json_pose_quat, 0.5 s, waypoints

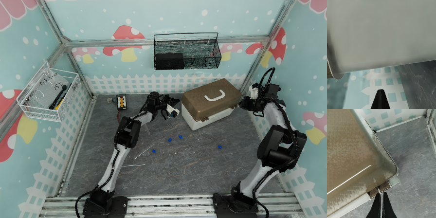R 480 -426 185, 68 19 -71, -11 -93 -36, 0. L 589 -71 94, 37 -92 -11, -6 9 -99, 0. Camera -108 29 884, 62 0 -78, -1 -100 -1
{"right": {"position": [0.480, -0.426, 0.185], "rotation": [0.152, -0.916, 0.120, -0.350], "gripper": 0.000}, "left": {"position": [0.589, -0.071, 0.094], "rotation": [0.119, -0.151, 0.730, -0.656], "gripper": 0.000}}

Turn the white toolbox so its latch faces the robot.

{"left": {"position": [0.585, -0.092, 0.089], "rotation": [0.114, -0.143, 0.735, -0.652]}}
